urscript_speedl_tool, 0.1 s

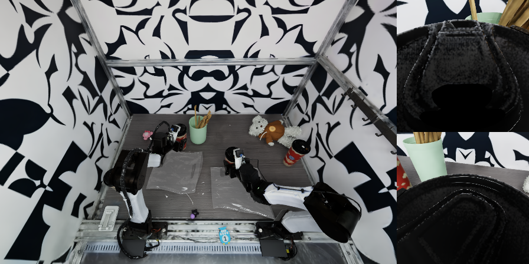R 176 779 435, -26 37 89, 96 0 28, 78. L -112 794 595, 48 37 80, 85 0 -52, 75. Camera 895, 0 78 62, 100 0 0

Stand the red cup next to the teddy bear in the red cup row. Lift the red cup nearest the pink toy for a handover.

speedl(in_tool([0.045, 0.000, -0.018, 0.00, 0.00, 0.00]), a=5) # right
rq_move(38) # right
speedl(in_tool([0.044, -0.004, -0.023, 0.01, 0.03, 0.01]), a=5) # left
rq_move(44) # left
